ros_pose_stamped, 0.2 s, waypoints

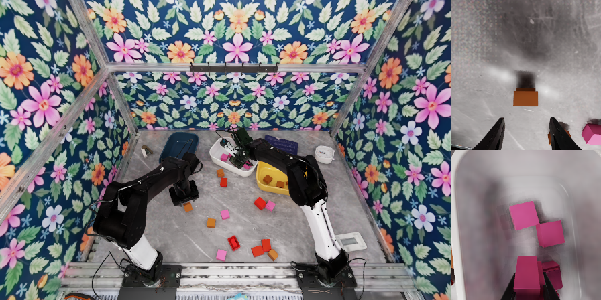R 489 -3 59, 45 25 -86, 77 -60 22, 22. L 260 209 70, 0 0 -100, 40 -92 0, 51. Camera -152 50 875, 65 0 -76, 0 -100 0
right_pose: {position: {x: 0.4889, y: -0.0028, z: 0.0588}, orientation: {x: -0.853, y: -0.448, z: -0.266, w: 0.008}}
right_gripper: {position: 0.0225}
left_pose: {position: {x: 0.2595, y: 0.2093, z: 0.0701}, orientation: {x: 0.979, y: 0.203, z: 0.001, w: 0.002}}
left_gripper: {position: 0.0513}

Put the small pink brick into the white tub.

right_pose: {position: {x: 0.4922, y: -0.0008, z: 0.0503}, orientation: {x: -0.854, y: -0.448, z: -0.266, w: 0.017}}
right_gripper: {position: 0.0000}
left_pose: {position: {x: 0.2593, y: 0.2100, z: 0.0705}, orientation: {x: 0.979, y: 0.202, z: 0.000, w: 0.004}}
left_gripper: {position: 0.0514}
